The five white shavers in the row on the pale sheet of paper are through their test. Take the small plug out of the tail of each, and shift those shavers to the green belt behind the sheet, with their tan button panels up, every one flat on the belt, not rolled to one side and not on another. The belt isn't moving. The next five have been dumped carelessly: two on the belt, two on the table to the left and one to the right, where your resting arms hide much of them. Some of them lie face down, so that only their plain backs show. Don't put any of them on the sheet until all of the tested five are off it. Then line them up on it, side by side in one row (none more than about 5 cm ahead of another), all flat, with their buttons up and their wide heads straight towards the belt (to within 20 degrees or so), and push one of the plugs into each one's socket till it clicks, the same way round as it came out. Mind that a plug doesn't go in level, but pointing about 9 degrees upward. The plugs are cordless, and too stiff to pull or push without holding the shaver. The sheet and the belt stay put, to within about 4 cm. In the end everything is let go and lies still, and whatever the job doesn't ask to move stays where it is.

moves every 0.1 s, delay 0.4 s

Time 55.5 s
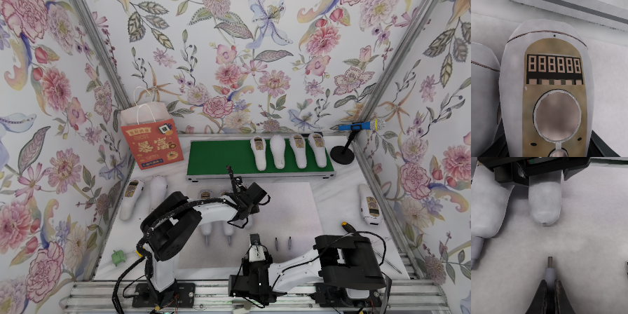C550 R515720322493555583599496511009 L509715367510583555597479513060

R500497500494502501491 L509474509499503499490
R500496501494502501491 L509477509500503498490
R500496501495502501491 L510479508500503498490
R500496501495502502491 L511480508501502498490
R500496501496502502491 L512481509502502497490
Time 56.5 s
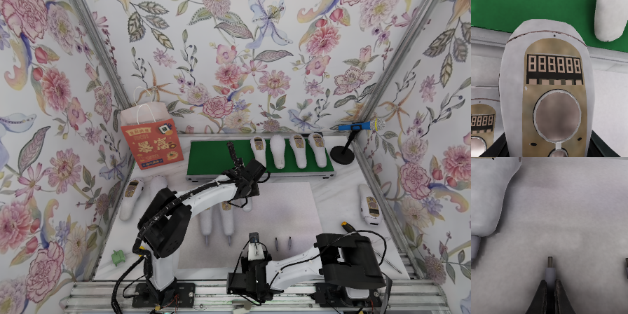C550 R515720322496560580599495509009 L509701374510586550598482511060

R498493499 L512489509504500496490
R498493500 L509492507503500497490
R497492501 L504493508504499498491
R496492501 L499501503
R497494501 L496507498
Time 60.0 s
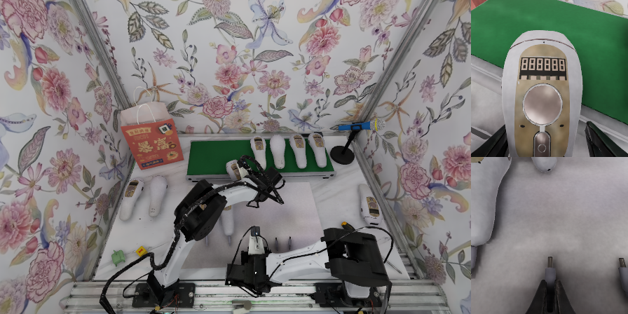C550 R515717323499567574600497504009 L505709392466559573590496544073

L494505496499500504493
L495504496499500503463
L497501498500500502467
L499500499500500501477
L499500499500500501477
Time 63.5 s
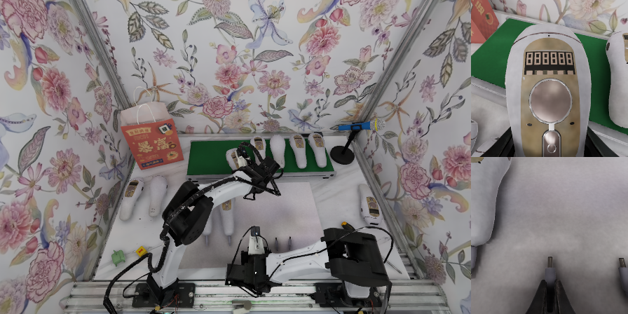C550 R515717323499567574600497504009 L504694393470558576593500537058

L499506499
L499506499
L499504499
L499502499
L499501499
hold
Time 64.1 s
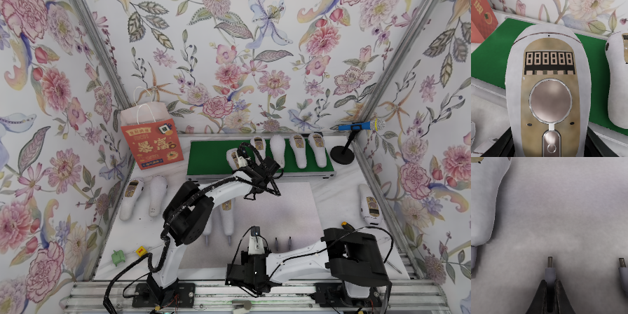C550 R515717323499567574600497504009 L504694393470558576593499537058

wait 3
R500502500 L499500504498502500490
R500503500499500500492 L498500509496503499490
R500505501 L497500521493508498490
R500507501498500500492 L498499531490512496490
R501509501497500500492 L501496541488517494490
R501510500497500499492 L506493546487520493490
R502509500498500498492 L509493546486523492490
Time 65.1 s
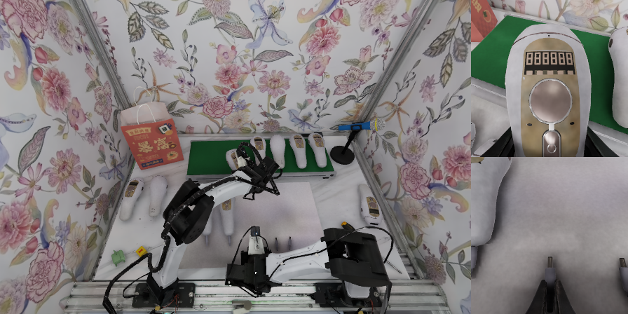C550 R515717323499567574600497503009 L503696394471560574593501536058

R503508499498499498492 L510495543484525493490
R503507499 L511502538484524494490
R503506499 L510506534485523494490
R504506499499500498514 L511515526488519495490
R504506500500500498506 L511521520491515496490
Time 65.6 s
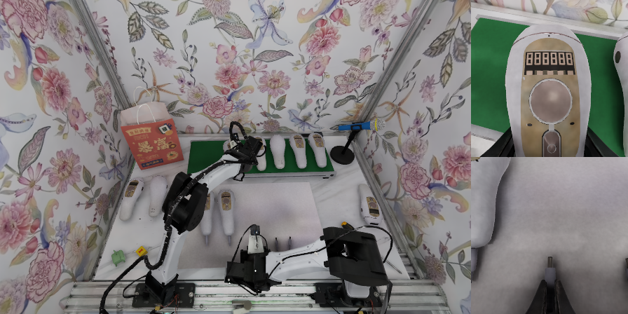C550 R514718324499569572600499503009 L498697411484572567597501523058

R503505500 L512520512494511497490
R503504500 L513516508497508497490
R501501500500500499513 L512504505500506496490
R501501500500500499513 L511504504501505496490
R501501500500500499508 L511503504501505495517
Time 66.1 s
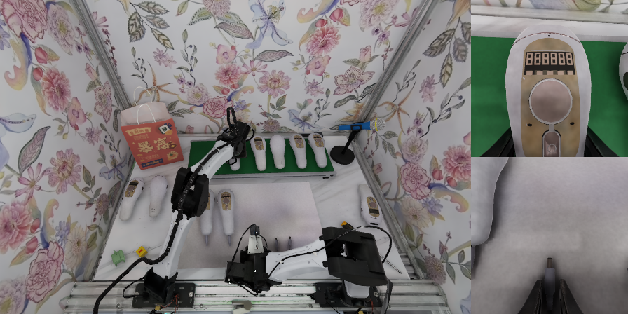C550 R515720323499570572600499503016 L497704425497582557600499506058

L511503503500504495517
L510502503500504496514
L509502501499504496500
R501497500 L508502501499503496500
R501494500 L507502501500503497500
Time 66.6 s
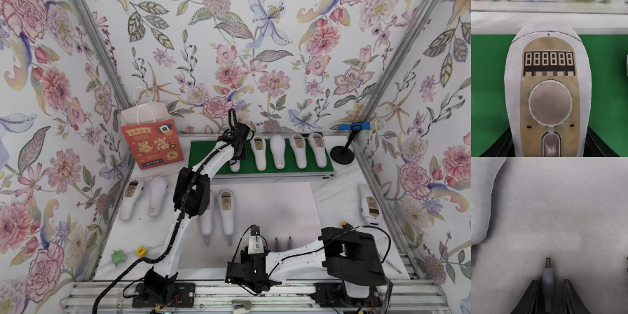C550 R515720324499569572600498503027 L498706426499583556600500503066

R501490500 L505495498
R501485500 L505488495
R500482500 L505477486
R499478500 L504465477
R496477500 L503461475
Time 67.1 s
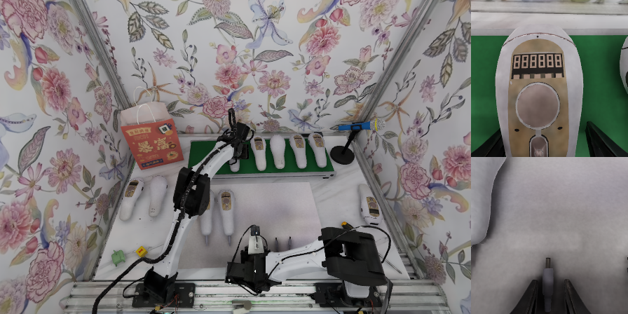C550 R515720324499569572600498503028 L499706427502583556600497501074

R494476500500500504500 L502454467502500499500
R492475501500500505500 L501454460
R492476501500500505500 L498462458
R491478501501500505500 L497471459502497499500
R490479500501500505500 L495479460503496499500
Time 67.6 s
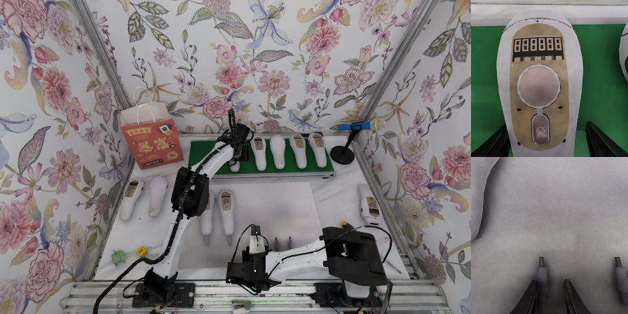C550 R517719323503570572600493503028 L499705423502584554600498499074

R489480500502500505500 L493486458503495500500
R479480500504499506500 L492487457503495500500
R470480499506498506500 L493485458505495500500
R465482499507498505500 L492484459505494499500
R460485498510498503505 L491485459505494500500
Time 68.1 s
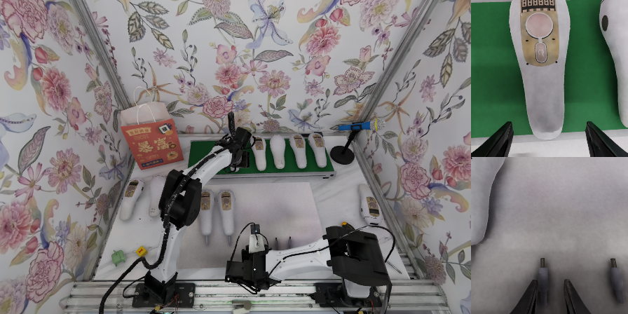C550 R517716323503570571600493503028 L499699406503586551600498498074

R458487499512498502505 L491487459505494500500
R456486500513498503500 L490490459504494500500
R465484501512499503500 L489492457504494501500
R473483502511499503500 L488493457504494501500
R479482502510500503500 L488493458504494501500
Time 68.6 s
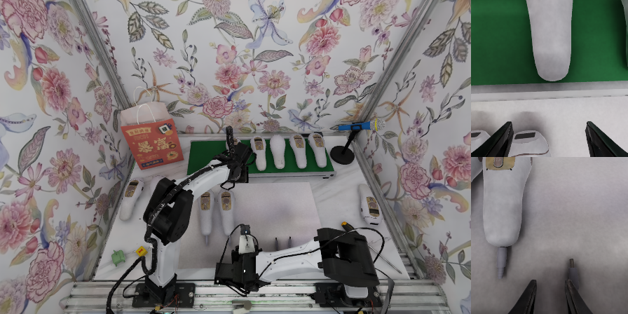C550 R506715323499568573600495506031 L497701389502587549600498500074

R486483502508500503500 L489492472504494501500
R490484501507500503500 L489492476504494501500
R494484501506500503500 L489494478503494501500
R495485501505500503500 L487496474502495502500
R495485501505500503500 L488494476502495502500
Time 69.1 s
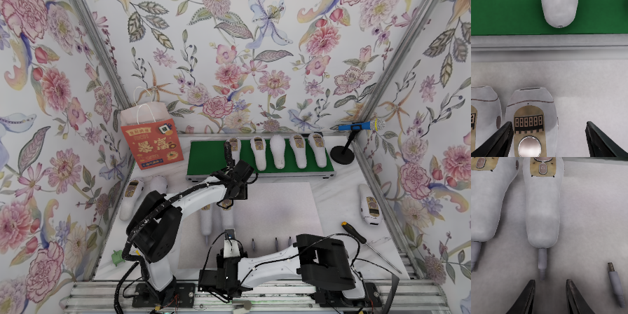C550 R494715322497562578600495508032 L495702371501587549600499501074

R494485501505500503500 L488494479502496502500
R494487500504500503500 L487495483502496502500
R495489500503500503500 L486496484502496503500
R498493501 L487496485502496503500
R500496501 L488495486502496503500
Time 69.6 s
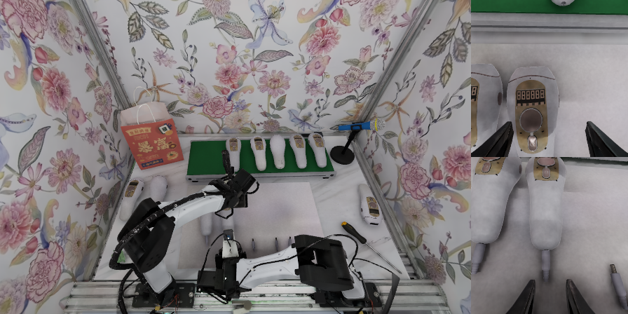C550 R494715322497560580600495508032 L495702364501587550600497503074

R500497500 L488496486502496503500
R500497500 L487496486501496504500
R500497500 L487496488501497504500
R500498500 L487495491501497504500
R500498500 L486495492501497504500
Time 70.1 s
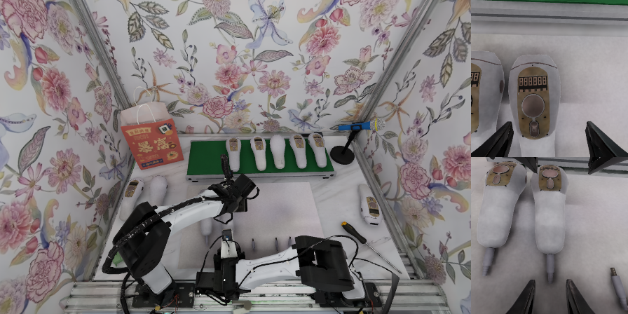C550 R492712322496557582600496508032 L495703360501587550600497504074

R500498500 L486495492501497504500
R500498500 L486495492501497504500
L486495492501497504500
L488496493501498504500
L492499496501499503500
L495501498
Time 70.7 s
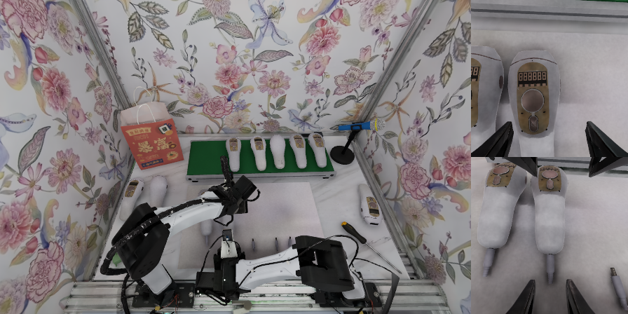C550 R492712323495557582600496508032 L495703359500587550600497505074

L498502499
hold
hold
hold
hold
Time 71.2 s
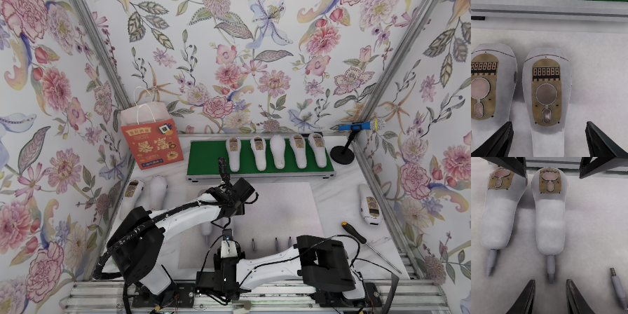C550 R492711323495557582600497508032 L491702357496586551600500507074

R500504503 L500510504500499499500
R500507506 L499519507
R500511509501500500500 L499528507500498499500
R500513511 L501532508
R500513512502499499500 L502531508
R499513511502499498500 L503526509
R499512509502499498500 L504520509501499498500
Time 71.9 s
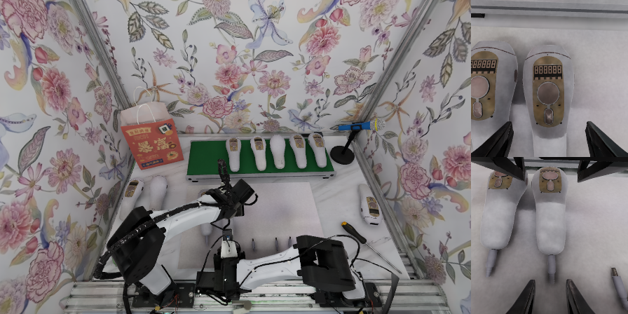C550 R492712323494557582600498508032 L491704357496586551600501507074

R498510507502499497500 L504513509501499498500
R500512508502499497500 L503512507
R501515508502499496500 L502512506
R502517509502499496500 L500515505
R502518509502500496500 L500516504
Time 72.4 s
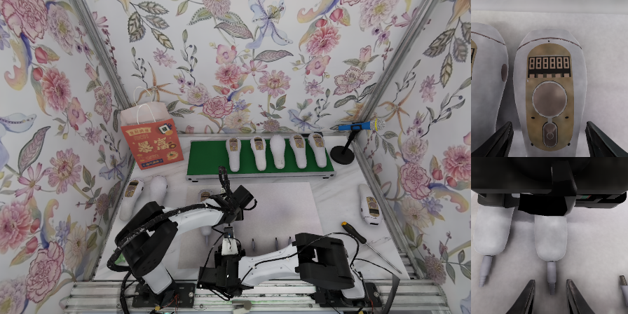C550 R492714326493556582600500508032 L490713357495586551600501508074

R501519508502500495500 L500513504
R502519506502500495500 L500509504
R502517505502500495500 L500507504500499499495
R503514504502500495500 L500507504500499499495
R503512504502500495500 L500507503
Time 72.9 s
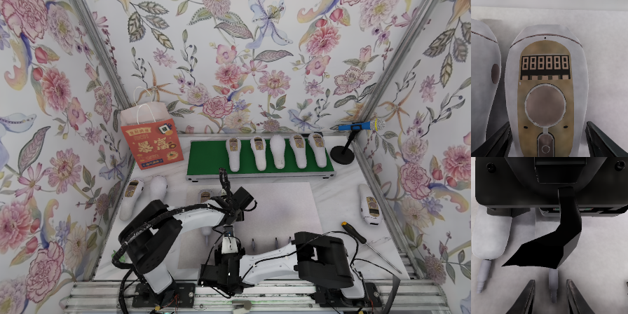C550 R491715327492556583600502509032 L491716358495586551600501508074

R504512504501500495500 L500506504
R504513504501500495500 L500505503
R503512504501500495500 L499504502
R503511504501500495500 L500502500499500500465
R502507502501500497500 L501501500499500500465
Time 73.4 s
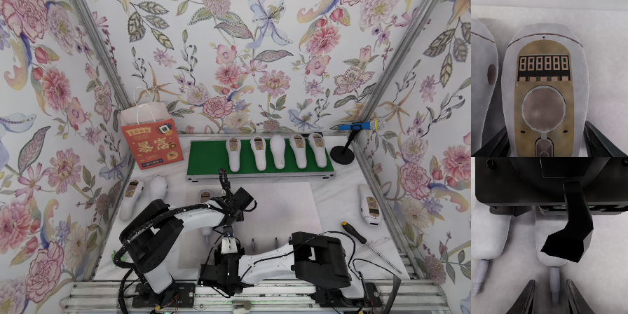C550 R491717328492556583600502509032 L491717358496585552600500508069

L501501499499500500474
L501501499499500500474
L501500499499500500474
hold
hold
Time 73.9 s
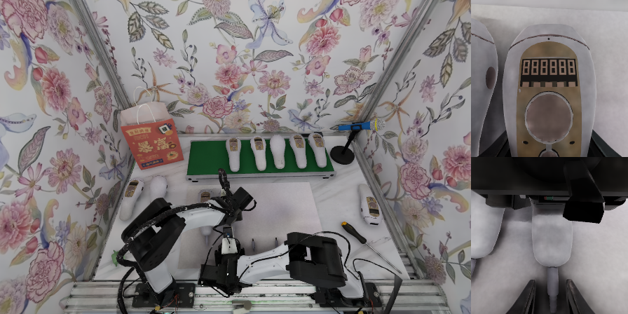C550 R492720329494555583600497509032 L491718359495585552600500509061

hold
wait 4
R502500501
R503500502
R503499502500500500467
R503500501500499500467
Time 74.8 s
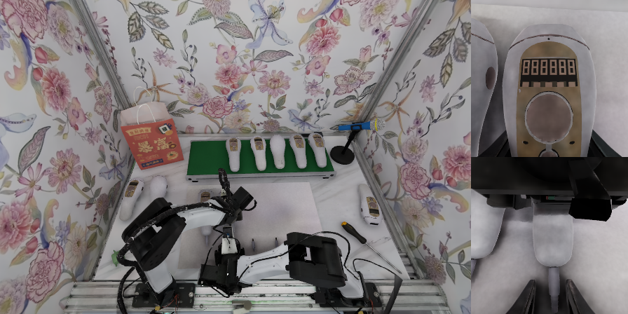C550 R492720329494555583600497509032 L491718359495586551600500510061

R502499500499499499486
R501499500499499500492 L502500499
R501499499498499500492
R501499499498499500492
hold
hold
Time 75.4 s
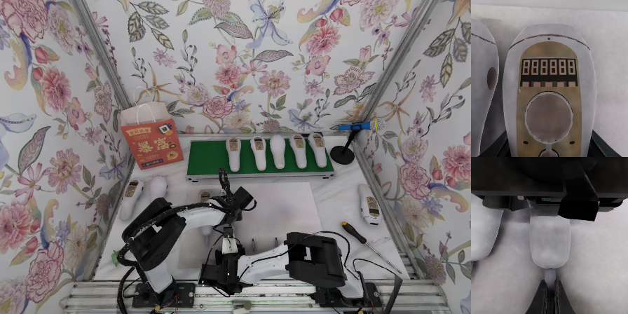C550 R492720329494554584600497509009 L490718359494586551600501510061

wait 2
R501500493 L501497506502500499490
R501500488 L501494511505499498490
R501500482497498500491 L502491517507498498490
R502500478496498499491 L503489522508498497490
R502500474496498499491 L504486526510497497490
R501500471495497499491 L504484531512497496490
R500500473495497499491 L503483531513497497490
R500500479494499500491 L504481528513497497490
R499500485494500501491 L502468530509499499490
R499500488494500501491 L500456532506500500490
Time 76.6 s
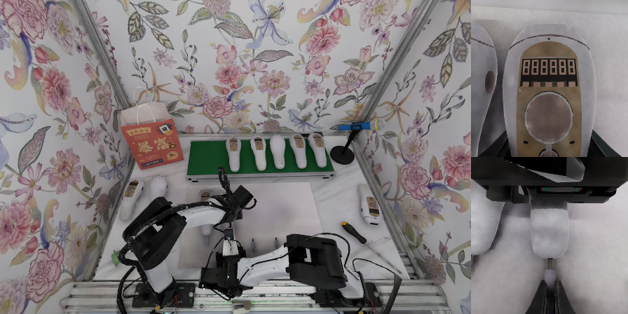C550 R493720326495553584600496509009 L491718361495586551599499511061

R498500490495499501491 L498453531505501500490
R498499493493500501491 L496457524503502502490
R498498494492500501491 L493466515501502503490
R498497495491501501491 L493469512500502504490
R497497494490501501491 L493470513502502503490
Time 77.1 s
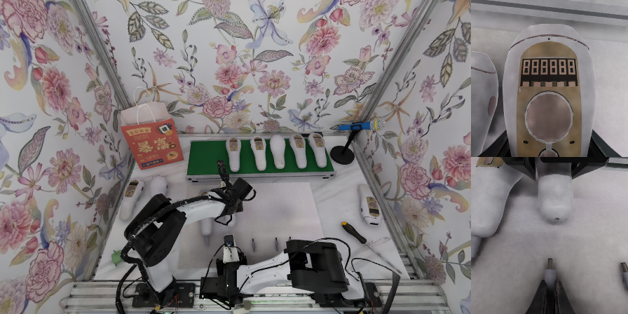C550 R494720322494554584599495510009 L492712368497585553599496512061

R498497495490501502491 L494473513503502503490
R498496495491501502491 L494477512503501503490
R498496496492501503491 L495480512504501502490
R498494498490502503491 L496482513505500502490
R499493500488502502491 L496486512506500502490
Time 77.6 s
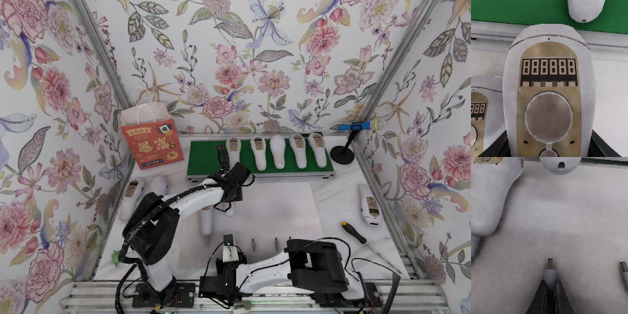C550 R494720322495556583599494510009 L491703371497588548599498510061

R500491502486503502491 L497487512507500502490
R500492500489502502491 L498486513507500501490
R499491496491501502491 L498486514508500501490
R497491493494500502491 L498486513508499500490
R497491493494499503491 L498488512507499500490
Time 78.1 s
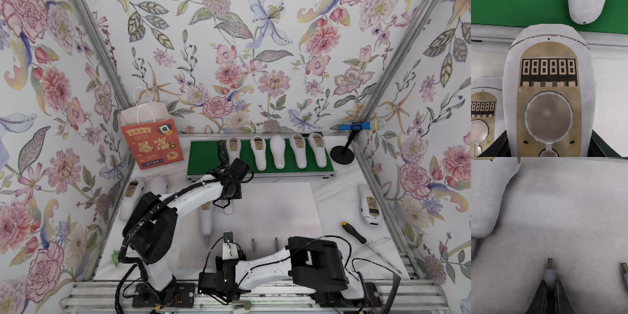C550 R494720323497560580600494508009 L490701371496589545600500509061

R496491494495500503491 L499489509506499500490
R497491494495500503491 L500491507505499500490
R497491495496500503491 L500492504504499499490
R496492497498500503491 L501495502
R496492499500500503491 L501496500
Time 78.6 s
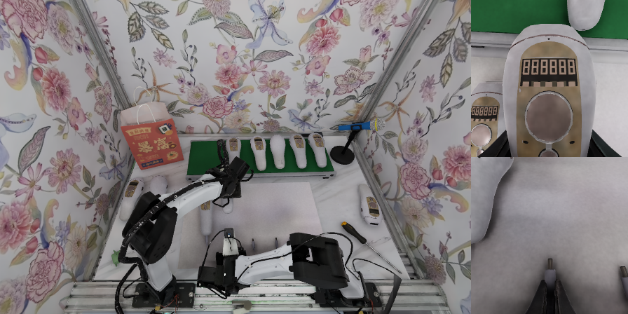C550 R494720324499564576600494506009 L490700373496588548600500508061

R496495500 L500497499
R498497500 L500497498
L500499498
hold
L500503498
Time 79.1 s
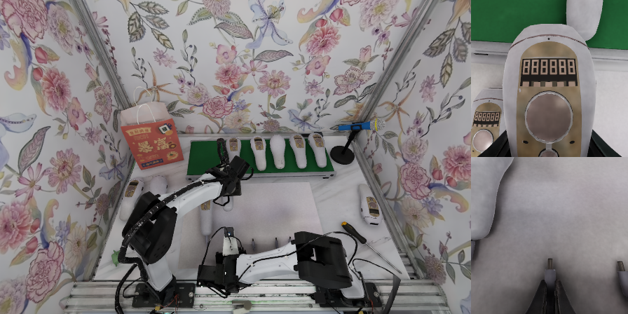C550 R494718323498568573600496507009 L490699375495586551600500509061

L500503498
L500503498
L500503498
L500503498
L500503498
L499503499
L499503499
L500503499
L500502499
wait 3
R500502500 L498502507
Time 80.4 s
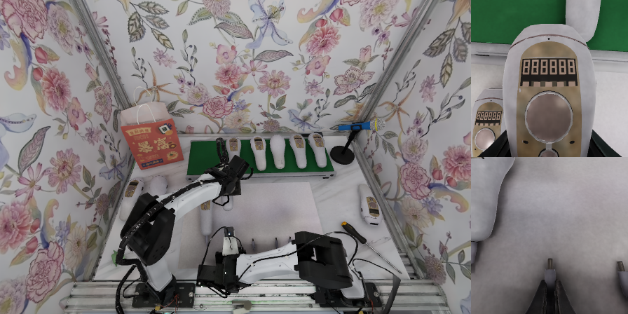C550 R494718323498568574600497507009 L490697375496586552600499509061

R500503500499500500491 L496501515
R500505500 L493501529499501500490
R500507500497500500491 L492500542499503500490
R500508499497500500491 L495499545499504500490
R501509499497500499491 L496499545499506500490
R502510499496500499491 L498499545499506499490
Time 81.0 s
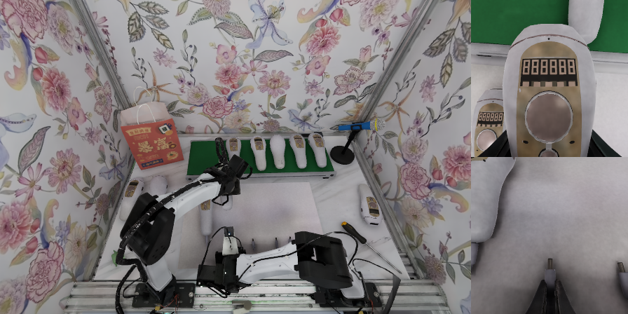C550 R494717323497567574600497506009 L488697376495586551599500510061

R502511499496500499491 L497500546499507499490
R502511499496500498491 L498501533498506499490
R502511498496500498491 L497502532497506500490
R503511498496500498491 L497502534497506500490
R503512498496500498491 L495501543498506499490
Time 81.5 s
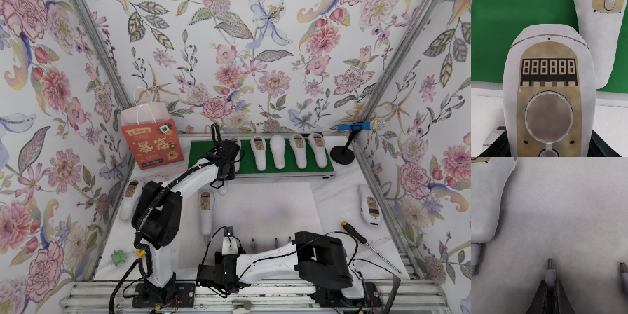C550 R493717323496567574600498506009 L484697393495585552599500510061

R503511498496500498491 L495503532498505499490
R503511499496500498491 L494506531497505500490
R503510499497499498491 L496508533496506500490
R502509499 L498507539497506499490
R503508499499499498514 L496517538497505499490
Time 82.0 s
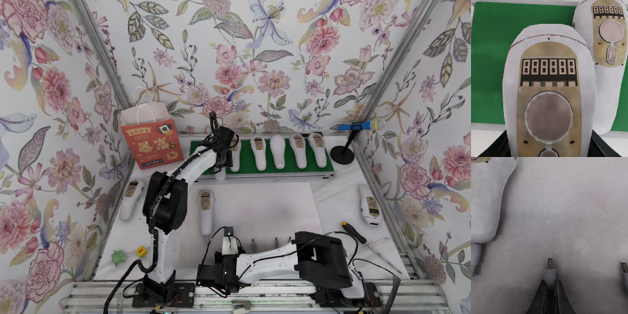C550 R493717323496568574600499506009 L481696408496585552600499508061

R504507499500499497505 L494526533497505500490
R504507499500500497500 L498530523496505500490
R503506499 L502531516497504499490
R502503500500500498514 L504522508498504499490
R502501499500500499514 L504512506500503498490
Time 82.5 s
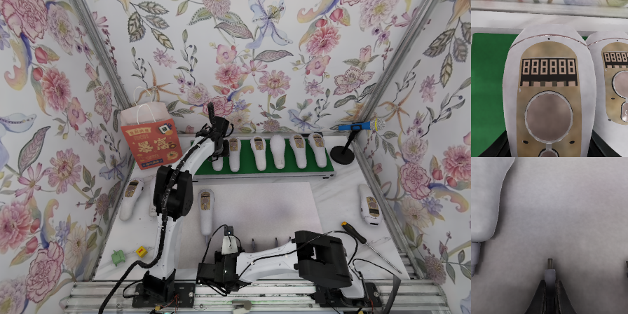C550 R493719323496570572600500506014 L478698423497585552600500506061

R502501499500500499508 L504505507501503498514
L504505506501503498514
L504505505500503498512
L503506503499503498500
R502497499 L502507501498503498500
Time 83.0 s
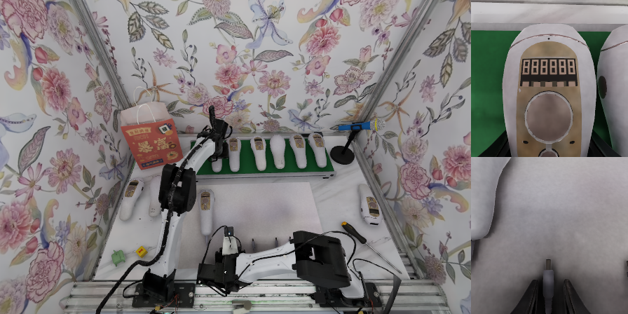C550 R493720323497570572600498506027 L477706427496587549600501505061

R502494499 L502507501498503498500
R502490500 L502500498498502499500
R501485500 L501493495
R501482500 L501482485
R500478500 L500474475
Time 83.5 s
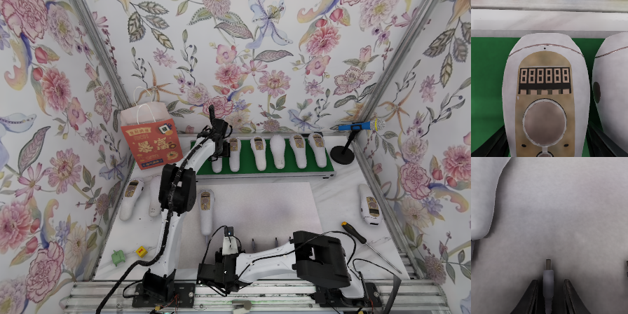C550 R493720323497570572600498506027 L478706428498586551600500504073

R497477500 L500470473
R495475500500500503500 L499466464
R492473500500500505500 L499469457
R490472500500500506500 L500477455
R489472501501499507500 L500484458500499499500
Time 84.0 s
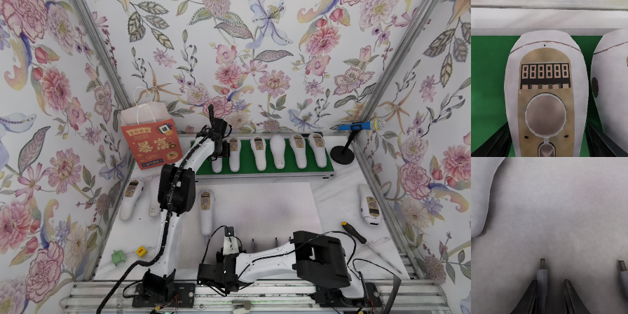C550 R495720323500570572600494506027 L477704426499587550600500503073

R488473501502499507500 L499491459500498499500
R487473501502499508500 L496497457500497499500
R481472501504496508500 L495498456500497499500
R474471502505494508500 L495497456501496499500
R470470503507492509500 L495496457502496499500
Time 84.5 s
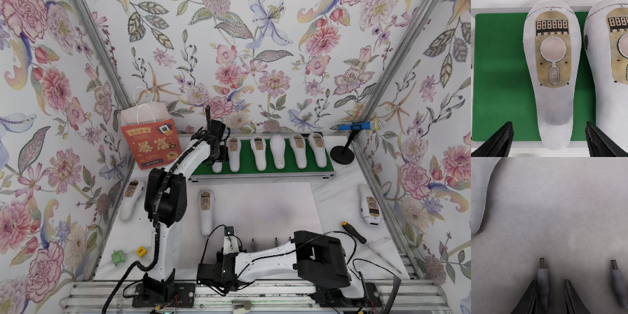C550 R496719323502570571599491507027 L476696411499588548600500501073

R462471504509490510505 L495497457502496499500
R459473504512489510505 L494499457501496500500
R457474505513488510500 L493501457501496500500
R461476505512490509500 L492502456500496501500
R466480505511493508500 L491503454500496501500
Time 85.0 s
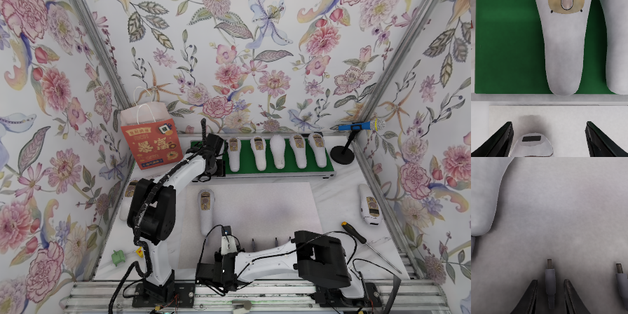C550 R493718323498570571599491512028 L474698393499589545600499503073

R472482505510495507500 L491503456500496501500
R477481505508497507500 L493502469500496501500
R481479504507498508500 L493503473500496501500
R484479504506499508500 L493505475499496501500
R486480504506500507500 L492507470498497502500
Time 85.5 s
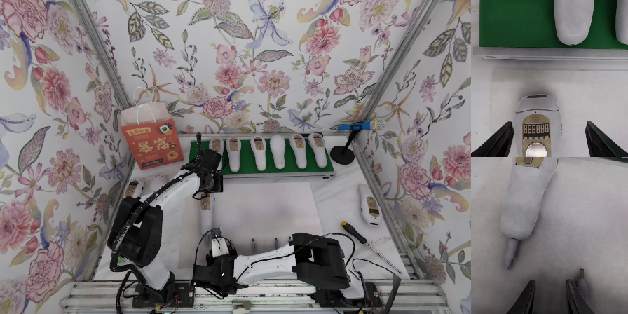C550 R484716323486564575597493524032 L472699375499590544600499504073

R487481504505501507500 L492505473499497502500
R488481503505501507500 L492504477499497502500
R489483503504501507500 L492505480498497503500
R492487502503501505500 L492505482498497503500
R496491501501500503500 L492506482498498503500
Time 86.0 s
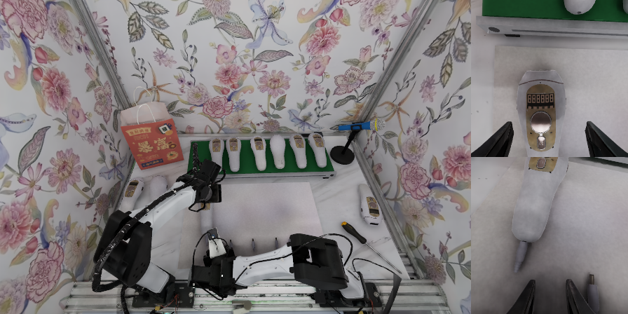C550 R482716323483562576596493527032 L471700366500590544600497506073

R498494500 L491506481497498503500
R499496500 L492506481498498503500
R500497500 L493505482498498503500
R500497500 L492506483497498503500
R500497500 L492505487497497503500
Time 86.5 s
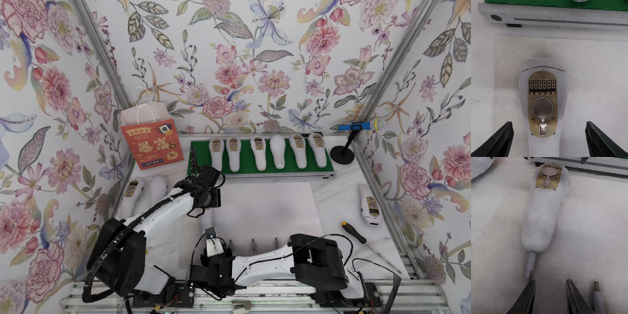C550 R479712324481558579596496526032 L470700362500590544600497507073

R500497500 L492505489497497504500
R500497500 L492506489497498504500
R500497500 L492506489497498504500
R500498500 L492506489497498504500
L493505491498498503500
